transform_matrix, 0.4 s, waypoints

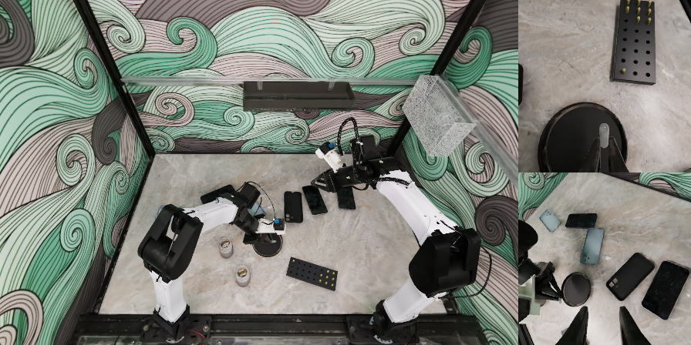R 387 -129 243, 35 64 -68, 66 -69 -31, 30. L 260 26 71, -15 -62 -77, -98 20 3, 10. Camera -135 62 908, 64 0 -77, 0 -100 0
right matrix: 0.669 0.656 0.349 0.387 0.337 -0.686 0.644 -0.129 0.662 -0.314 -0.681 0.243; gripper: 0.030
left matrix: -0.134 -0.979 -0.152 0.260 -0.762 0.200 -0.616 0.026 0.634 0.033 -0.773 0.071; gripper: 0.010

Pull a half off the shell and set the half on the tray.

right matrix: 0.662 0.693 0.285 0.370 0.401 -0.649 0.647 -0.105 0.633 -0.314 -0.707 0.230; gripper: 0.022
left matrix: 0.061 -0.992 0.107 0.271 -0.584 -0.122 -0.803 0.020 0.810 -0.014 -0.587 0.105; gripper: 0.006
